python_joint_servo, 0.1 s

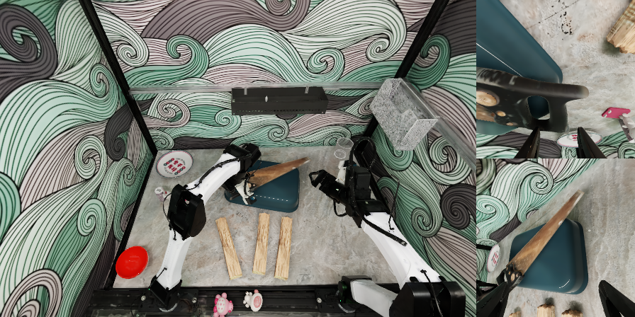R joints 1 66 48 -17 -15 37, 353 -252 211, 80 27 -54, -16 -77 -62, 93. L joints -35 127 122 -82 -17 106, 388 87 133, 20 21 -96, -63 77 3, 39. Camera -141 35 897, 67 3 -74, 1 -100 -3
right.servo_j([0.010, 1.144, 0.830, -0.288, -0.264, 0.650])
right.gripper.move(0.093)
left.servo_j([-0.612, 2.219, 2.128, -1.427, -0.303, 1.843])
left.gripper.move(0.039)

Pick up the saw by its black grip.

left.servo_j([-0.610, 2.222, 2.128, -1.427, -0.300, 1.847])
